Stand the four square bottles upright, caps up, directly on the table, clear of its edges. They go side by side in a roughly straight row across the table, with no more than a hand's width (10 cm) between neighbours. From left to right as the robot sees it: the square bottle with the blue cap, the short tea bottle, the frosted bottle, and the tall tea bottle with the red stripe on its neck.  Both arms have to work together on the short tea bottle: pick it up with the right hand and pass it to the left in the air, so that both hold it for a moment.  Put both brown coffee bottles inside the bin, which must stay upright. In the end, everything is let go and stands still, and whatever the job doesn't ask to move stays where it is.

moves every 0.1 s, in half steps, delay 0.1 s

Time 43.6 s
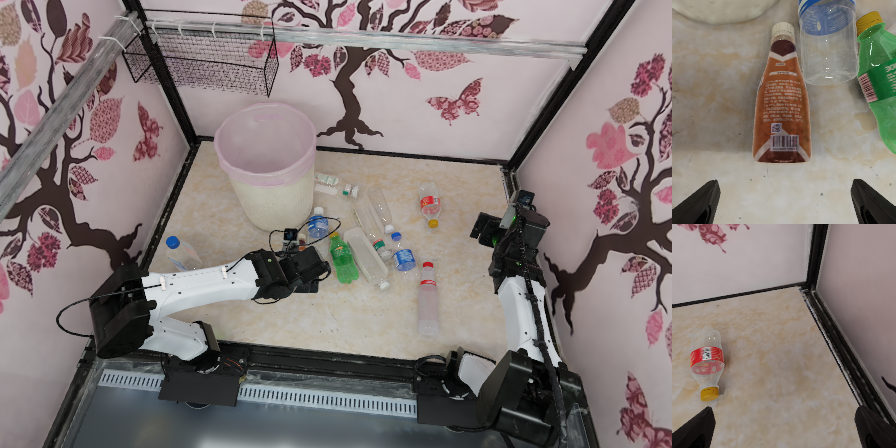C557 R604681368529551581594502465090 L473707345503586550600499497086

L497496510508500503500
L499496508508502501500
L499496508506500501500
L499496506506502501500
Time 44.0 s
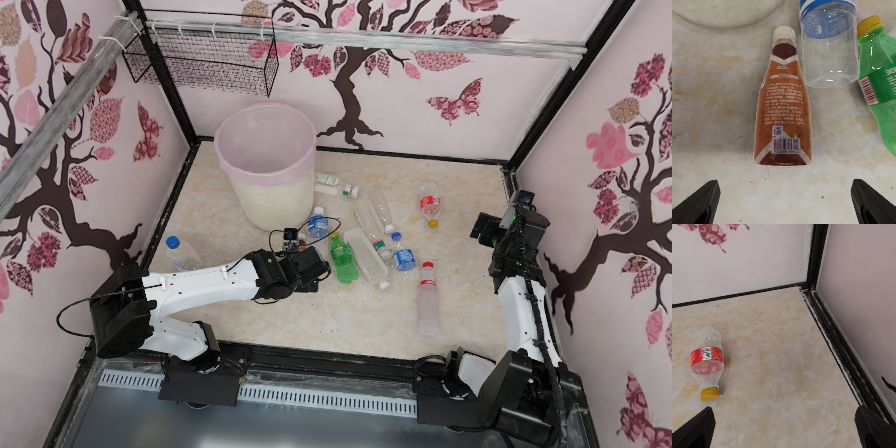C557 R604681368529551581594502465090 L473707345502586551600499497086

L499496506506502501500
L499496506506502501500
L499496506506500501500
L499496506506500501500
L499496506506500501500
L499494506506500501500
L499496506506500501500
L499496506
L499496506
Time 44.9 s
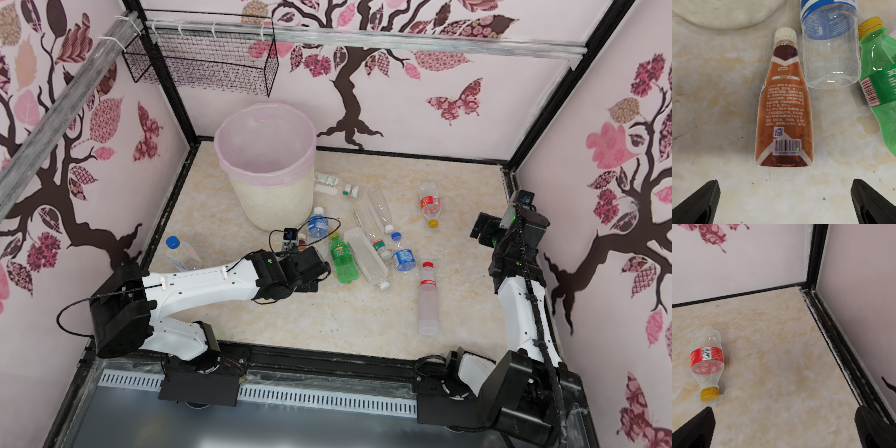C557 R604681368529551581594502465090 L473707345502586551600500497086

L501496506
L502520514
L504544522
L503566528
L506564532
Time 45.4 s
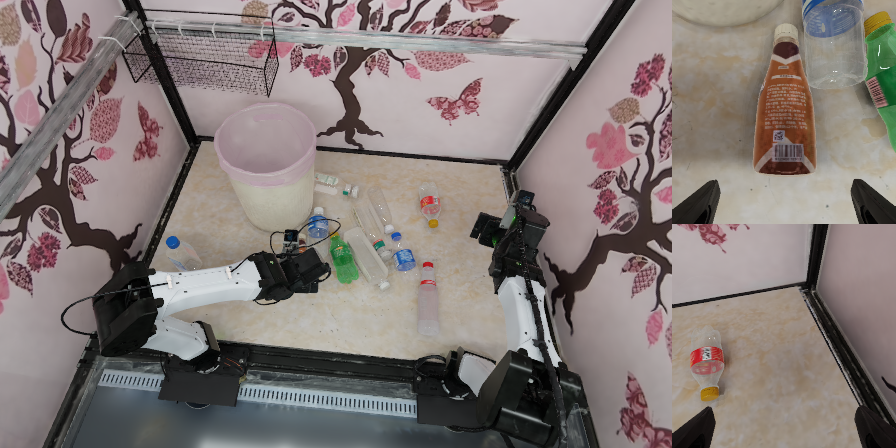C557 R604681368529551581594502465090 L472713347499586551600502498086

L514550533508504495500
L519524526507504491500
L519520522507504491500
L516518520505504491500
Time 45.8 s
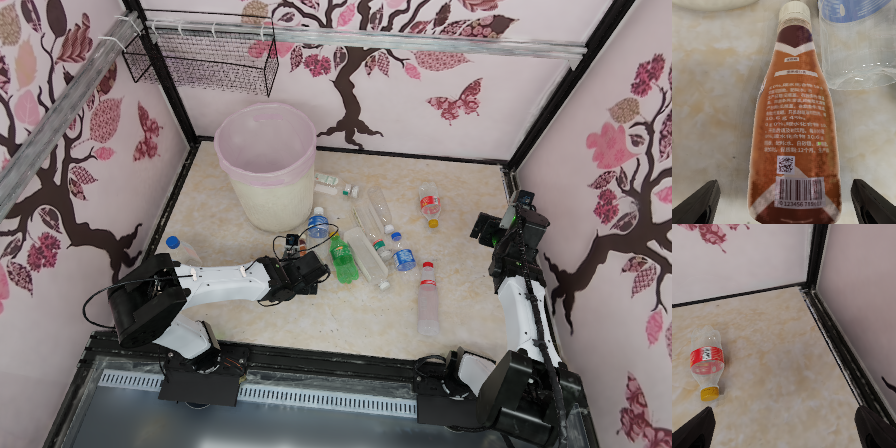C557 R604681368529551581594502465090 L472720350500585552600502497086

L512526517504504496500
L510522513
L511518511
L509514511
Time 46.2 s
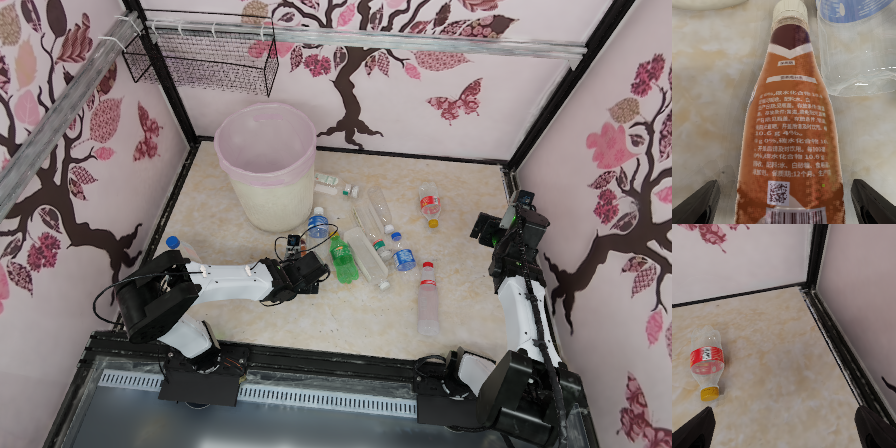C557 R604681368529551581594502465090 L472724352500585553600502497086

L507516509
L507516507
L507510505500502496482
L506504503500502496482
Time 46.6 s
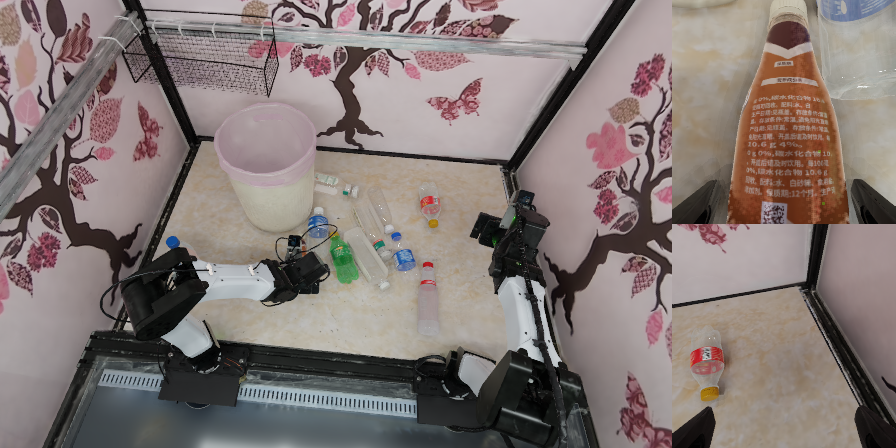C557 R604681368529551581594502465090 L473727352501584554600501497079

L506500501500502496484
L506500501500502498494
L504500500500502498494
L504500500
